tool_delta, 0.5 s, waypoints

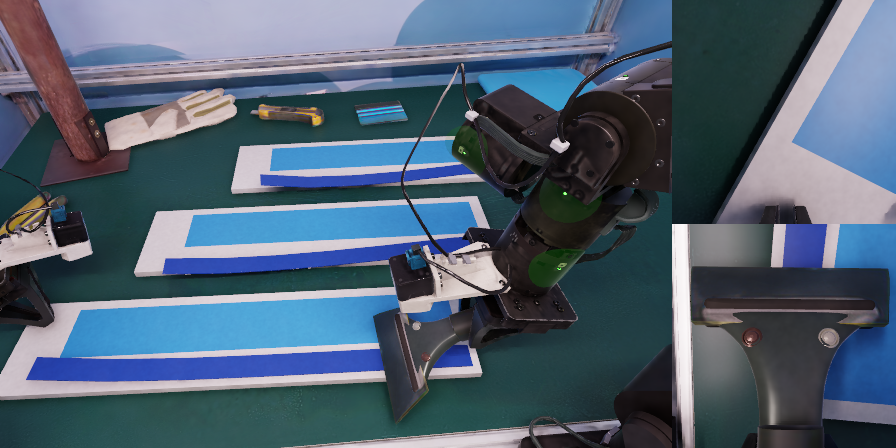R 128 387 231, -26 97 -4, -12 1 99, 29. L -373 437 287, 29 96 1, 53 -15 -84, 9. Camera 462, -2 71 70, 100 3 0

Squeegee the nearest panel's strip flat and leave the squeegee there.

R574519528494500509493 L489496505501494500499
